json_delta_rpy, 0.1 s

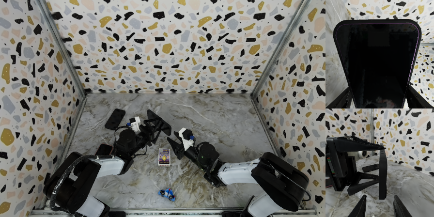R 295 5 191, 71 70 -2, 70 -71 0, 39. L 348 68 207, 71 -70 -1, 2 1 100, 74. Camera -138 62 889, 65 -1 -76, 0 -100 1

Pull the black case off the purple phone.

{"right": {"position": {"x": 4.3, "y": 2.8, "z": -1.3}, "grip": 0.32}, "left": {"position": {"x": -0.4, "y": -0.3, "z": 0.1}, "rotation": {"roll": 0.0, "pitch": 0.1, "yaw": 0.2}, "grip": 0.68}}
